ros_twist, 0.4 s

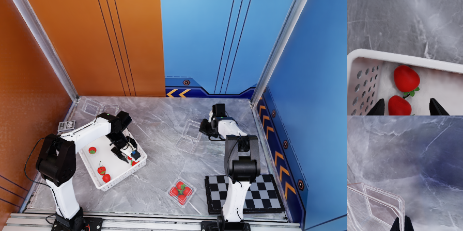R 465 -237 64, 43 34 -84, -19 -87 -45, 5. L 289 119 77, -20 -31 -93, -78 63 -4, 52. Camera -141 -108 920, 64 3 -77, 3 -100 -1

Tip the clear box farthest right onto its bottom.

right_twist: {linear: {x: -0.096, y: 0.063, z: -0.010}, angular: {x: 0.08, y: 0.18, z: -0.11}}
right_gripper: {position: 0.001}
left_twist: {linear: {x: 0.000, y: 0.000, z: 0.000}, angular: {x: 0.00, y: 0.00, z: 0.00}}
left_gripper: {position: 0.052}
